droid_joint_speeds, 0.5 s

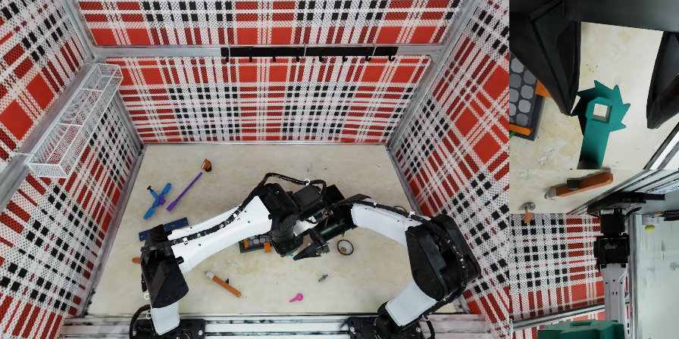R joints 24 95 54 -46 -71 97, 191 -51 145, -35 87 -34, -93 -36 5, 49. L joints -60 104 101 -78 -2 1, 188 -17 191, 12 -13 -98, -88 -47 -5, 15. Camera -121 64 886, 64 -1 -77, -1 -100 0

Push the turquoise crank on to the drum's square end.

[0.00, 0.01, 0.01, -0.02, 0.00, -0.02, 0.58, 0.00, 0.00, 0.00, 0.00, 0.00, 0.00, 1.00]
